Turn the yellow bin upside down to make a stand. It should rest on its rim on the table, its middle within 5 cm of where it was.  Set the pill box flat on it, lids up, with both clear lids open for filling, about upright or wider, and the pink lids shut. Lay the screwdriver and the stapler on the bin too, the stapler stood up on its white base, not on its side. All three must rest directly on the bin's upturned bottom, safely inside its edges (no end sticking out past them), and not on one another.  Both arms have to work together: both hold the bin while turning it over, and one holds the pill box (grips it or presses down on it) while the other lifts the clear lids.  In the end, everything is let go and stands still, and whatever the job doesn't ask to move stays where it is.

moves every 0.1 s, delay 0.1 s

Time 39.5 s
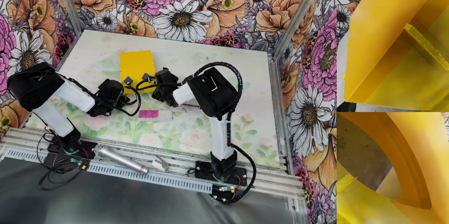C556 R494703429481557580550436558091 L442702420504549587568562461091

R480503480495492510500 L502500485
R481503479496493511500 L498501484500496499500
R481502479497493511500 L496502483499495500500
R481502478497493511500 L495501481500495500500
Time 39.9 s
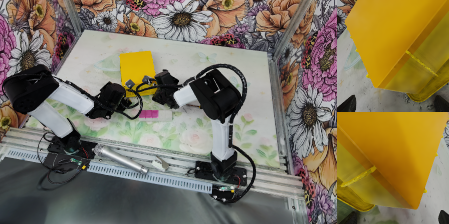C556 R494703425481559578550437560091 L445701415508551586569560459091

R482502476497493510500 L494501480499495501500
R483500472498494510500 L494500476500495501500
R484498468498494510500 L493500473500494501500
R492482472494492513469 L488490469495501501484
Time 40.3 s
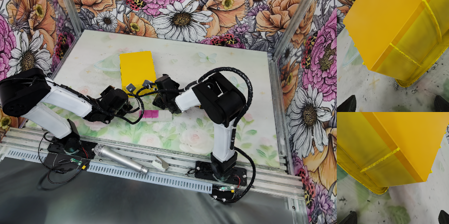C556 R495703418480560578549438561091 L447700408509551585569559457091

R499466479490489515469 L483479467491506501484
R507462484487488517484 L485475473488510501491
R514470485486487517500 L492486476485514504500
R507487483485485514500 L497499481484514508500
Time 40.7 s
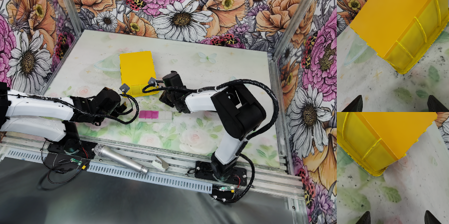C556 R502692412476562575552443564061 L446690400520553582570551450076

R506496480485483513500 L502502484484515509500
R507496478485481514500 L506498486485517506500
R506492481488483515500 L510492489487516503500
R508490480488482515500 L513490489487517501500
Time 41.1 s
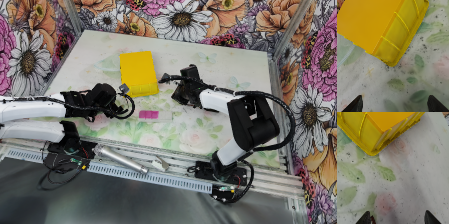C556 R514690409470569566552454572061 L446689396527565571559547434076

R508491479488481516500 L516490488486518501500
R505490481490482516500 L515492489488517500500
R507487484491482517500 L517494489487518500500
R507485484492481518500 L517496488486519500500
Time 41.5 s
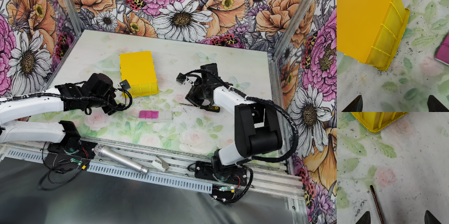C556 R526690405464576555550466579061 L449686394537572559549538422076

R503485486493482517500 L517496490488517499500
R508489485493483518500 L519496489488518498500
R508494484492482518500 L519498488487519498500
R506496486493484518500 L518498489488517498500
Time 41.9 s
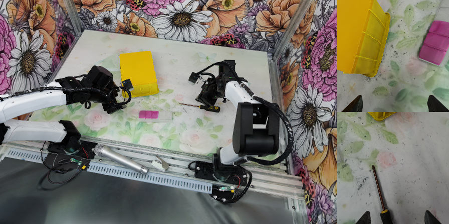C556 R537688401457578546546475585061 L453686392544579543536528411076

R510497486493485518500 L519500489488518497500
R509497487494485519500 L519503488487518497500
R508496490495486519500 L518504489488517497500
R506496492497488519500 L518503490489516497500
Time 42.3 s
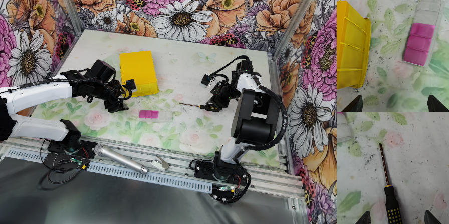C556 R548691397451581534540487591061 L457687390550582526523517404076

R500494493498490519500 L516501490490515496500
R498493495499492518500 L515500492491513496500
R497492499500494518500 L513500493492511497500
R494491502501496517500 L511499494494509497500
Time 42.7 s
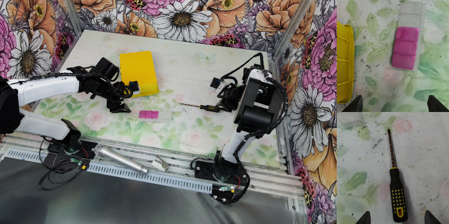C556 R554693393446581524534494594061 L460689388554583513511508401076

R493491504502497516500 L509498495495507497500
R492491505502498516500 L508498496495506498500
R493492507502499516500 L508498496495506498500
R494493507501500516500 L508499497494506498500
